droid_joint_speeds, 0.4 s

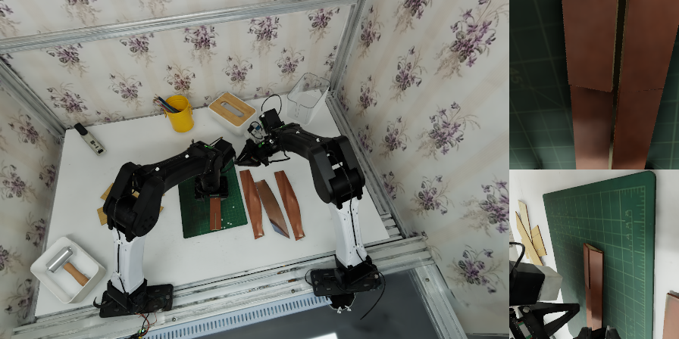R joints 20 128 89 -29 -49 31, 408 -17 71, -1 79 -61, -1 -61 -79, 8. L joints -36 124 88 -61 -2 -37, 304 85 19, -7 9 -99, 0 -100 -9, 56. Camera -96 -36 877, 50 -3 -86, -9 -100 -1

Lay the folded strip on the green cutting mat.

[0.00, 0.00, 0.00, 0.01, 0.00, 0.00, 0.92, -0.04, -0.30, 0.02, -0.15, -0.12, -0.04, 0.35]
